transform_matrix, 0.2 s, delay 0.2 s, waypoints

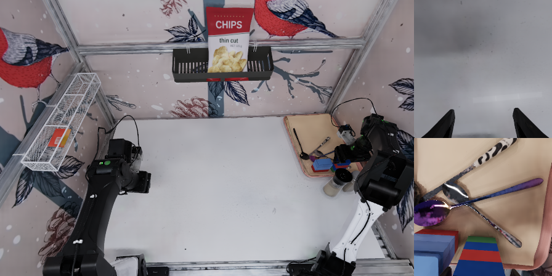R 407 -511 77, 15 3 -99, 6 -100 -2, 64. L 264 309 169, 33 -3 -95, -9 -100 0, 64. Camera -121 61 885, 64 0 -77, -2 -100 -2
right matrix: 0.986 0.063 0.152 0.407 0.059 -0.998 0.029 -0.511 0.154 -0.019 -0.988 0.077; gripper: 0.064
left matrix: 0.941 -0.091 0.325 0.264 -0.087 -0.996 -0.027 0.309 0.326 -0.003 -0.945 0.169; gripper: 0.064

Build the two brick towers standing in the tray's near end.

right matrix: 0.987 0.062 0.147 0.392 0.057 -0.998 0.036 -0.505 0.148 -0.027 -0.989 0.101; gripper: 0.065
left matrix: 0.941 -0.087 0.328 0.264 -0.083 -0.996 -0.027 0.309 0.329 -0.002 -0.944 0.169; gripper: 0.065
